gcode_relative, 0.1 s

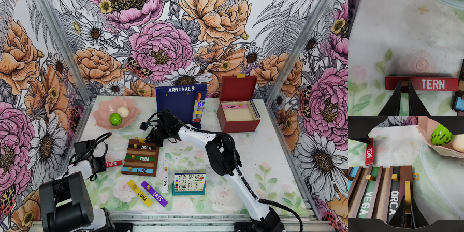R 418 179 33, 6 78 -63, 100 -8 0, 10. L 279 400 28, 46 10 -88, 20 -98 -1, 11. Camera -140 58 887, 65 -2 -76, -1 -100 2

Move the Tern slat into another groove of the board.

T1 G91 G1 X0.0 Y0.0 Z0.0 A0.0 B0.0 C0.0 S0.0
T2 G91 G1 X-0.1 Y-2.4 Z0.5 A0.0 B-0.1 C0.1 S0.0
